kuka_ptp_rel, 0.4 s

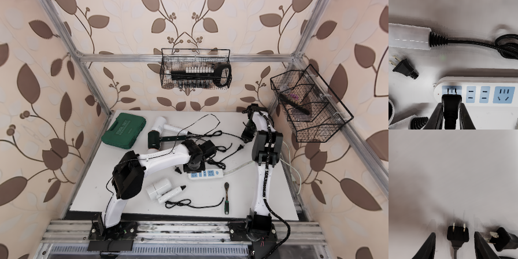R joints -7 144 127 -70 1 114, 495 -372 28, 6 -3 -100, -85 52 -6, 46. L joints -58 124 102 -63 -10 -62, 268 -47 79, 20 1 -98, 9 -100 1, 19. Camera -121 -58 878, 63 1 -78, 1 -100 -1

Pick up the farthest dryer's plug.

R: PTP_REL {A1 0.06, A2 -0.44, A3 -0.73, A4 0.47, A5 -0.04, A6 0.08}
R: GRIP(46.6)
L: GRIP(0.0)
